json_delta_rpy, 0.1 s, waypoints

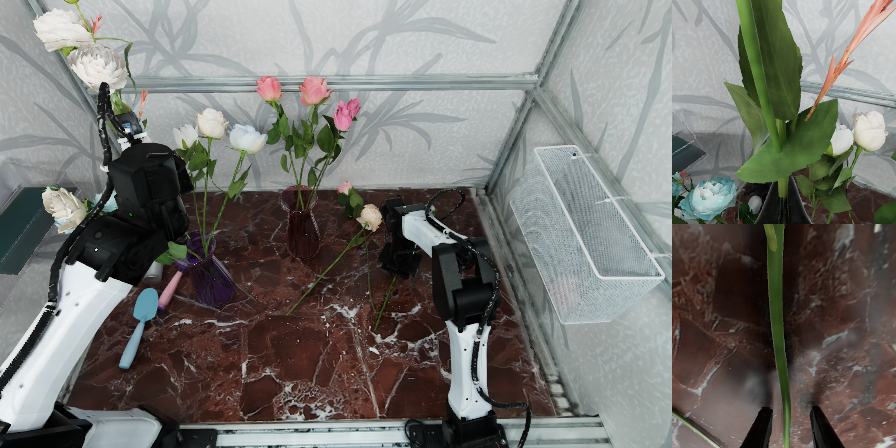R 399 -222 16, -3 -1 -100, -49 -87 2, 28. L 373 270 470, 88 47 -12, 47 -88 -2, 3. Camera -114 -51 882, 63 -1 -78, -2 -100 0

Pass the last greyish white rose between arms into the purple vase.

{"right": {"position": {"x": 2.0, "y": 0.0, "z": -10.0}, "rotation": {"roll": 0.0, "pitch": -1.0, "yaw": 0.8}, "grip": 0.29}, "left": {"position": {"x": 0.2, "y": 10.0, "z": -80.0}, "rotation": {"roll": 0.0, "pitch": 0.1, "yaw": 2.7}, "grip": 0.00}}
